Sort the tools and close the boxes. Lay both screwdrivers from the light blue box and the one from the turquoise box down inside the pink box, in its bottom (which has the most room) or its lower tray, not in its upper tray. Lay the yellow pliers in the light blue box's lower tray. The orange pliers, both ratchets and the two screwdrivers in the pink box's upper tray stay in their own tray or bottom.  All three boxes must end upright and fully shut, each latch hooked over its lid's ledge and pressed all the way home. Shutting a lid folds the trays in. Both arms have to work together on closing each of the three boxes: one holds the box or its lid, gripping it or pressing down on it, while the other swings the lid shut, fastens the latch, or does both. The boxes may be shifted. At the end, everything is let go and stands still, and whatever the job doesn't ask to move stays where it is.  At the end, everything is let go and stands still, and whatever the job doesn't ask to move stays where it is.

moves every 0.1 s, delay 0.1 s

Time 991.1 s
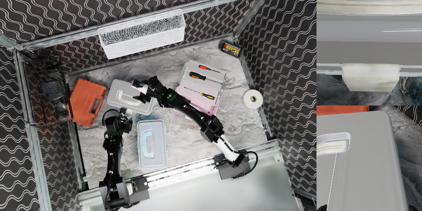C580 R472781319419556520530510595077 L458795284515575564597501476062

R499503493 L502504506504502498500
R499503493 L501503505502502498500
R499503493 L501505503
R499503493 L502507501
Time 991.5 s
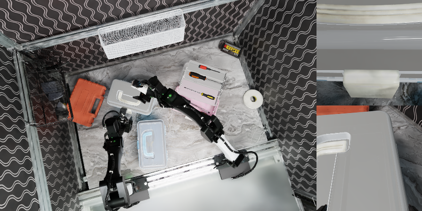C580 R472781319419556520530510595077 L458794285516572568597502475062

R499503493 L502507501
R499503493 L502506500
R499503493 L501503500
R499503493
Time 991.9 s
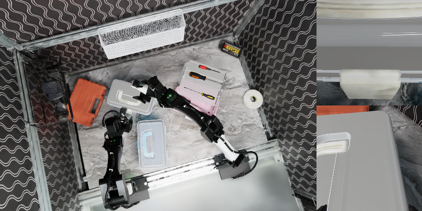C580 R472781319419556520530510595077 L458796285517572567597501474062

R499503493
R499503493
R499503493
R499503493
R499503493
R499503493 L501501504
R499503493 L502502508
R499503493 L504502513
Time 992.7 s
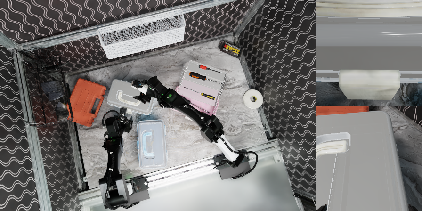C580 R472781319419556520530510595076 L458797285518572567597500474062

R499503493 L505499518
R499503493 L504494521
R499503493 L503492520503499501500
R499503493 L501492515503498501500
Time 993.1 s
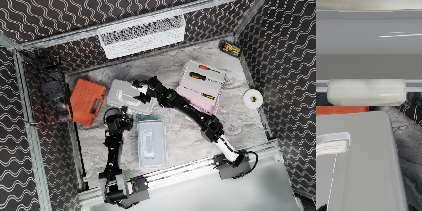C580 R472781319419556520530510595076 L460800288519573566596499473062

R499503493 L500492511502498501500
R499503493 L500492509502498501493
R499503493 L499492509502499502493
R499503493 L500492508502499502486
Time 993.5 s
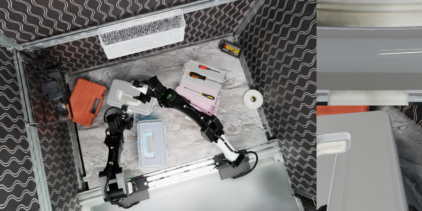C580 R472781319419556520530510595076 L460799289519573566596499473056

R499503493 L500493508502499502486
R499503493 L500494506501499501486
R499503493 L501495505501499500487
R499503493 L501495505502499500493
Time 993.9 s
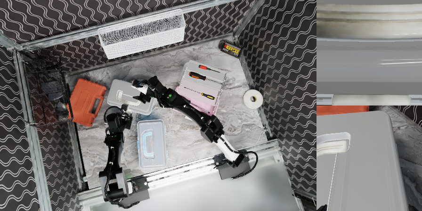C580 R472781319419556520530510595076 L459799290518573566597500474047

R499503493 L501495505502499500493
R499503493 L501498506501499500493
R499503493 L502500507500499501490
R499503493 L502502509504500499490
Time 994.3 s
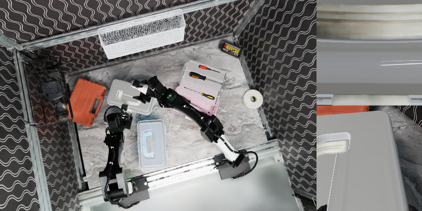C580 R472781319419556520530510595076 L459799290518574565597500474047

R499503493 L503504511509500498490
R498503492 L503504513515500496490
R498503491 L503504512519499495490
R497503490 L503503510523499494490
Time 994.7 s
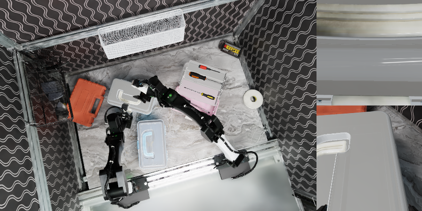C580 R473781320419555521531509595077 L460800292519568571597500474047

R497503489 L502501509524500493490
R497503489 L502500507526500492490
R497503489 L502498504527500492490
R497504488 L501498502520500494490
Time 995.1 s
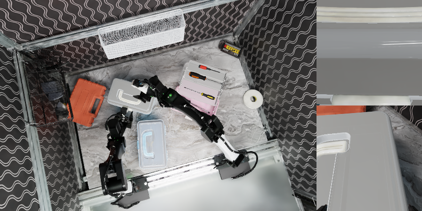C580 R473781320420555521531509595076 L460800294522550583597500474047

R497503488 L500497499512500496490
R497503488 L500498498506500498490
R496503488 L500498498503499499490
R496503488 L499498498
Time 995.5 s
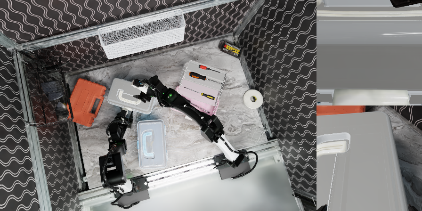C580 R473781321420555522531509595076 L460800295524539589597501474047

R496503488 L499498498
R497503488 L500498497
R497503488 L500498497
R496503488 L500498497
R496503488 L500498497
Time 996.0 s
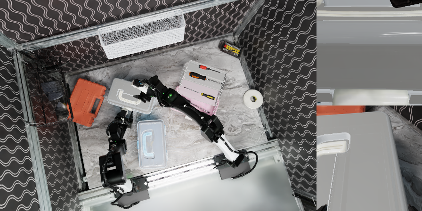C580 R473781321420555521531509595076 L460800295524539589597500474047

R497503488 L500498497
R497503488 L500498498
R497504489 L499498499
R497504489498501498500
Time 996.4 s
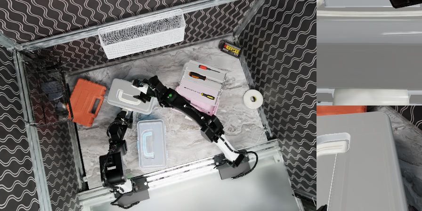C580 R473781320419555521530508595076 L460800294523538590597500475047

R497504489498501498500
R498504489498501498500
R498504489498501498500
R497504489498501498500
R498504489497501498500
R498504489497501498500
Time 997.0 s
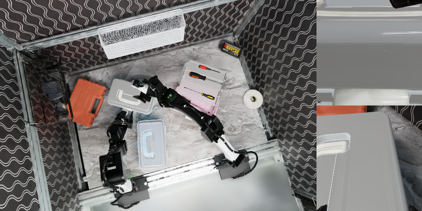C580 R473781320419555521530508595076 L460800294523538590597500475047

R498504490497501498500
R498504490498501498500
R499502495498501498490 L500499500
R500500500498501498490
R500500500498501498517 L500499500501501500514
R500500499498501499517 L500499500501501500514
R500500498497501499513 L500500500500501500511
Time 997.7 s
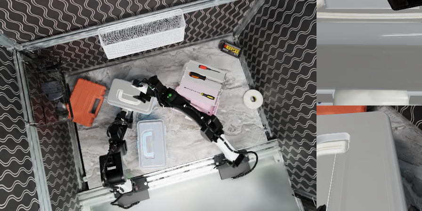C580 R472781321420556522531507595091 L461799295524535591597500475059

R500500495496501500500 L499507497
R500500495496501500500 L498509497496500501500
R500500495496501500500 L498509497496500501500
R502493495496501500500 L497507493494500501500
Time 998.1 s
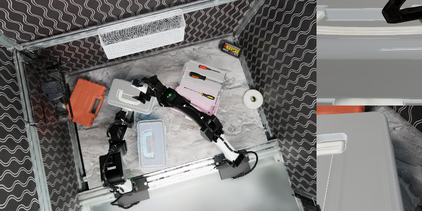C580 R472781321420556522531507595092 L461798295524535591597500474059

R504486494496500500500 L497504490493500502500
R506477494497500500500 L497497486491500503500
R508470494 L497496483490500504500
R508466494 L498501482488500503500
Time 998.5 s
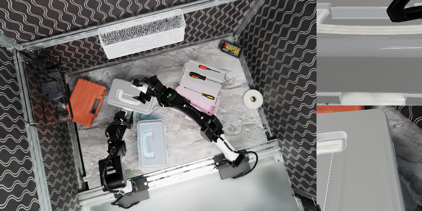C580 R473781320421558521532509594092 L460795293523539589597501474059

R508461495 L497506480484500504500
R507457496 L496508478481500504500
R506457497501500504500 L495505481482499504500
R504457499502500505500 L494502487486499504500
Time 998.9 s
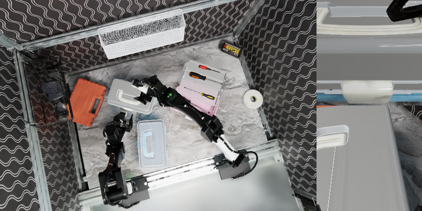C580 R475781319423561520532510594092 L460793288523548584596500473059

R502457500503500506500 L495505489487499504500
R501458500503500506500 L496507490488499503500
R501458501503500507500 L495505492490499503500
R501458501503500507500 L495501495494499503500
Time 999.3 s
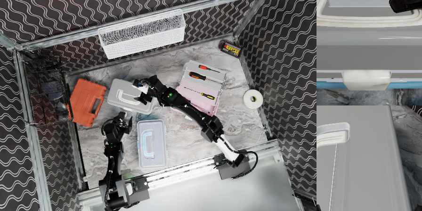C580 R475781319424563519532511594092 L459793285523557579596499473059

R500459502504500507500 L495501498496499503500
R498461504505500508500 L496501500498499503500
R495462506506500509500 L496500501499499502500
R494466507506500509500 L496498503
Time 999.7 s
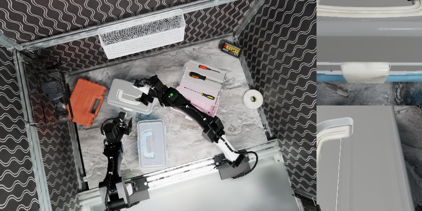C580 R477779317426565518533512594092 L459794283522561576596498473059

R493474506505500508500 L496498503
R493483505504500506500 L497498503
R494491504502499504500 L498499502
R496495502
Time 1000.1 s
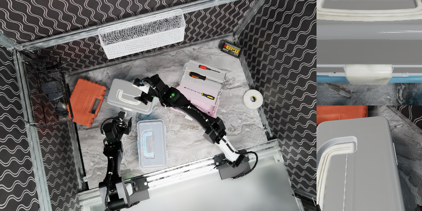C580 R476772318422560520532510594092 L458793284521561576596500474059

R497498502
R499506501
R501509500
R501509501
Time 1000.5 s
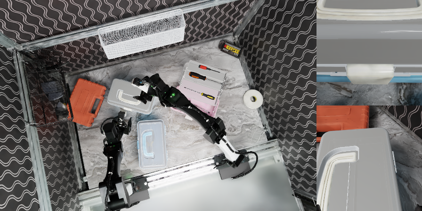C580 R475769318420557520531509595092 L458793284520561576597500474059

R501509501
R501509501
R501509501
R501509500
R501509500
R506503503498502499460 L499492504502499500487
R511497506498503500460 L498485509503498500487
R525487510496506501472 L496469518508495499492
R537478513494508502493 L495455524511494498500
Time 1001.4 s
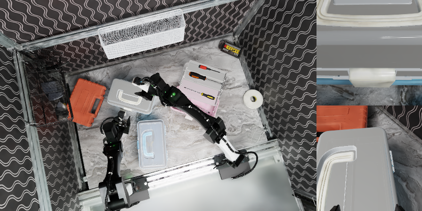C580 R477770320421558521533510594050 L457791286519559578597501475047

R545468511494510504500 L497449525512493496500
R545454509496510506500 L500448525513493495500
R542450505497509507500 L503452523511494494500
R527457501498506507500 L503466516508495495500
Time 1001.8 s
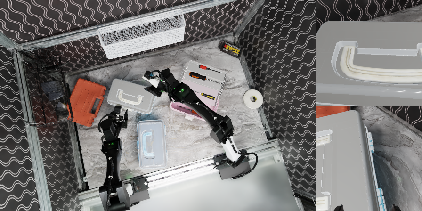C580 R492766326424560525543517588047 L456776294516549586598501481047

R529467498497506506500 L508467518507495493500
R533475497495507505500 L513468521506494490500
R542476496493509504500 L518463526506494487500
R532472499497507505500 L513473521505495489500
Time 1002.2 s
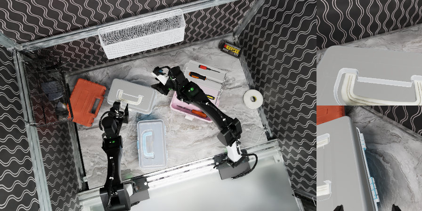C580 R502763327425560527549524584047 L459765301515541590599496485047

R533469497497507505500 L515487520500495487500
R535472492496507505500 L520500520496494485500
R541476490494509505500 L527500525495494482500
R533478491496507504500 L522499518496496486500
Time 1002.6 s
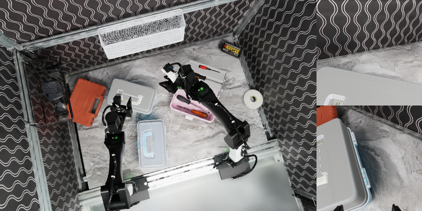C580 R511758328425559530555529579047 L464760307517538591598486488047

R534477491497508505500 L521501517495495485500
R535480488496508505500 L523503517494494484500
R542484484494509505500 L530505521493494482500
R532481489496507505500 L525506515494495486500
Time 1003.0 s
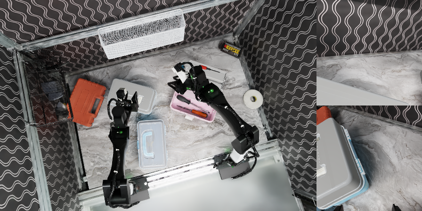C580 R524756326427560534562535570047 L474758314520538590595471491047

R532481488497508505500 L525507514494495486500
R533485484496508505500 L526507515493494485500
R541490479494509505500 L532506519493493483500
R532487484496507505500 L527507514494495487500
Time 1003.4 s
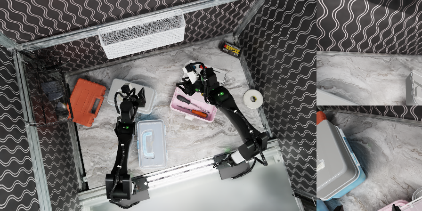C580 R534754324429560536566540563047 L481758318522539589591459495047

R531487483497508505500 L528508511493495486500
R531491479496508505500 L529508512493494485500
R538496474494510506500 L535508515492493484500
R530492481496508505500 L529509511494494487500
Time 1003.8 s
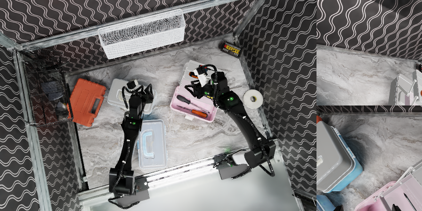C580 R547753320431560540571547553047 L493757323525539588584446500047

R528493480496508506500 L531511509493494487500
R528497477496508506500 L531511509492493486500
R535504471493510506500 L537510512492493484500
R527499478496508505500 L530510508493494487500
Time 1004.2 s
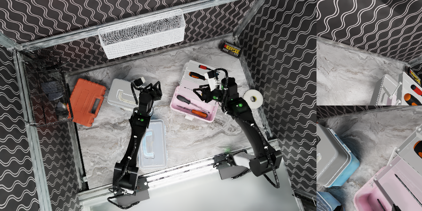C580 R555754315432559543573552544047 L502758326527540587577437505047

R524498477497508505500 L532512505493495487500
R524504473496508506500 L533513505492494487500
R531511469494510506500 L538512507492493485500
R524505476496509505500 L531512505493494488500
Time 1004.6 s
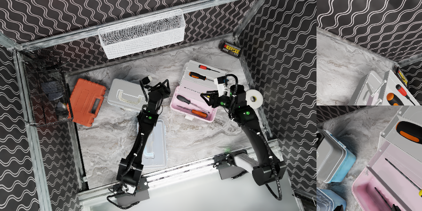C580 R567756308434559547575558532047 L515758328530540586567426511047

R521505476496508506500 L534514502492494488500
R521511473495509506500 L534515501492493487500
R526518468494511507500 L539514503491493486500
R519512475496509506500 L530515501492494489500
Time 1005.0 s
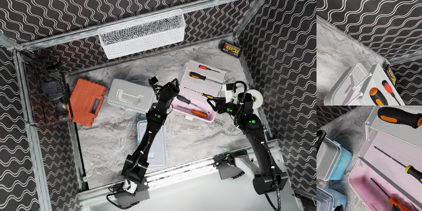C580 R573759302436559550575562522047 L526758328533541585558420516047

R516513476496508506500 L533516499492494489500
R516517475496509506500 L533517497492493488500
R521525469494511507500 L539517498491493486500
R515517475496509506500 L530517498492494489500
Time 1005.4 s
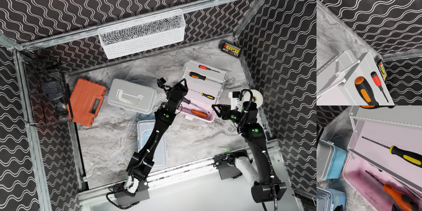C580 R581766293440559554573568508047 L539760328535541584546414523047

R513518477497509506500 L532518495492494490500
R511524476496509507500 L533520494491493489500
R515533471494511508500 L538521493491493488500
R511523479496509506500 L530521494492494491500
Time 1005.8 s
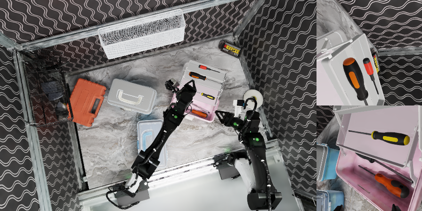C580 R586772287442558558570571499047 L549761327537541583536411528047

R508523481496508507500 L530527491491494492500
R505526481495507507500 L526529492491493492500
R506532479494508507500 L525529494491493492500
R504524483495506506500 L519528495492493494500
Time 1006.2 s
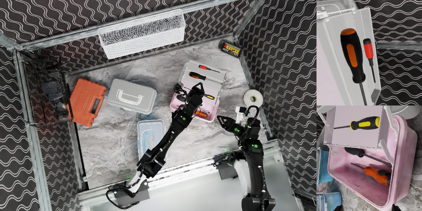C580 R589780282444557560565575488047 L560765324539543582526410535047

R499519491497504505500 L516527499493495496500
R496517496498502504500 L511525503495496498500
R494518498498501503500 L508524506496496499500
R494514500 L507525505496497500500
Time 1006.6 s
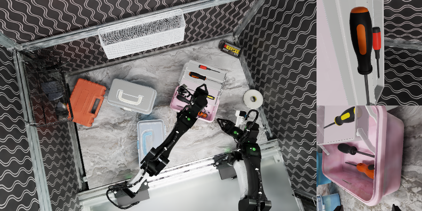C580 R590785279445557561560578481047 L566769323539544581521410539047

R495511502 L506524504496497501500
R496510503 L504522504497497501500
R496510505 L503521505497497501500
R496510505 L503520505497498501500
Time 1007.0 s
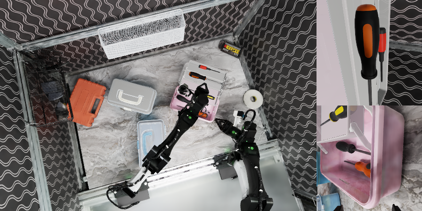C580 R588788279443557560559579481047 L567772325538545581519411541047

R497509505502502499500 L503520505497498502500
R499506504502502499500 L502519503497498502500
R501504502502502499500 L501518501497499502500
R501503501502502498500 L500517500498499502500
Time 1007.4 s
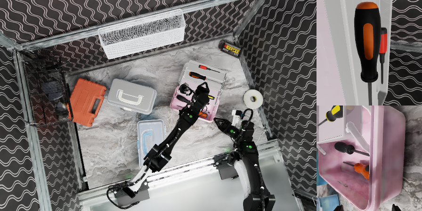C580 R587789280443557560558579481047 L568773327538545581519411541047

R501504500 L500517500498499502500
R501504499 L501517499
R501504499 L501517499498499502500
L500515500
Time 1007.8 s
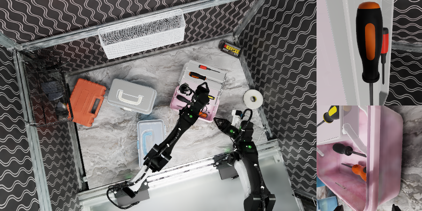C580 R588791280445557561559578480047 L568774327538546580519411542047

L499511500
L500505500
hold
hold
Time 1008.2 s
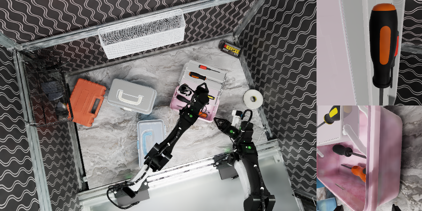C580 R588790281446557562560578481047 L567777327537547580520412543047

hold
hold
R497503502 L502502503
R495505505501499501500 L504505507
R494508507 L505508510
